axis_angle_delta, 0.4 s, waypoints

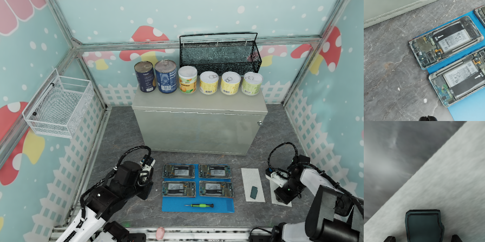R 189 -387 15, -1 0 -100, 56 -83 0, 45. L 203 192 165, 57 -31 -76, -49 -87 0, 0. Camera -91 35 908, 62 3 -78, 2 -100 -3

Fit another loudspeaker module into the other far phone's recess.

right position: 0.0 0.2 -0.1; rotation: -0.28 -0.51 0.82 0.3; gripper: 3.7
left position: 0.0 0.0 0.0
